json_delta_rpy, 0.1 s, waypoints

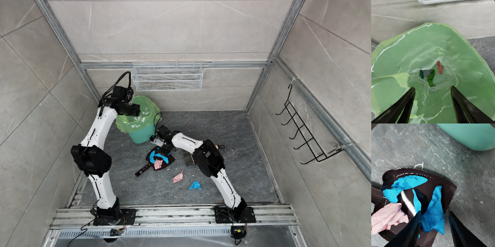R 371 85 32, 18 34 -92, 90 -44 1, 49. L 513 255 262, 60 -5 -80, -10 -100 -1, 69. Camera -121 -51 902, 64 -1 -77, -1 -100 0

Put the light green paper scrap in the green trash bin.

{"right": {"position": {"x": -0.1, "y": -0.5, "z": 12.9}, "rotation": {"roll": 0.0, "pitch": 0.4, "yaw": -0.2}}, "left": {"position": {"x": -14.3, "y": 0.9, "z": 10.7}, "rotation": {"roll": 0.1, "pitch": 0.5, "yaw": 0.1}}}
